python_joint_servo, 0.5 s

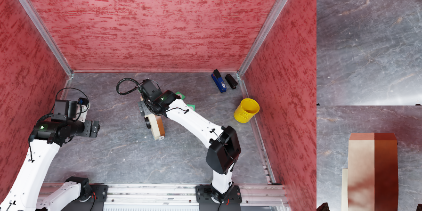R joints 44 108 99 -50 11 20, 364 3 196, 50 20 -84, 37 -93 0, 80. L joints -6 60 63 -63 2 2, 246 273 215, 48 -7 -88, -15 -99 0, 89. Camera -83 -38 924, 52 1 -85, 1 -100 -1
right.servo_j([0.773, 1.877, 1.734, -0.878, 0.193, 0.340])
right.gripper.move(0.080)
left.servo_j([-0.105, 1.050, 1.099, -1.108, 0.027, 0.030])
left.gripper.move(0.089)

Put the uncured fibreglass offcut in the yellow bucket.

right.servo_j([0.768, 1.858, 1.749, -0.896, 0.199, 0.347])
